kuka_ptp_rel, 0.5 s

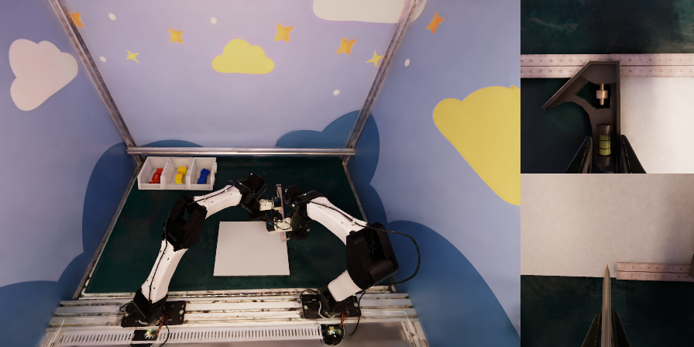R joints 23 87 60 -59 -5 -67, 235 -190 77, -1 10 -99, 100 -1 -1, 7. L joints -41 133 105 -40 23 46, 353 -91 31, -1 -51 -86, -100 2 0, 27. Camera -156 -26 891, 67 -5 -74, -4 -100 3

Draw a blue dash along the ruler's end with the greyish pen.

R: PTP_REL {A1 0.15, A2 -0.21, A3 -0.22, A4 0.23, A5 0.14, A6 -0.22}
R: GRIP(0.0)
L: GRIP(0.0)
